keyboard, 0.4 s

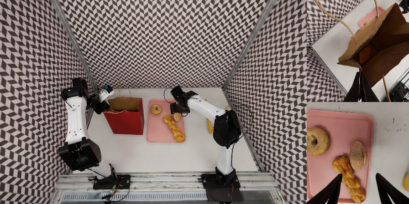R 164 772 541, 0 94 33, 100 -1 5, 76. L -265 609 461, 37 83 42, 73 2 -69, 2. Camera 879, -1 78 63, 100 1 0

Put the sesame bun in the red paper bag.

R> d1 f38 w18 e2 x1 L> x2
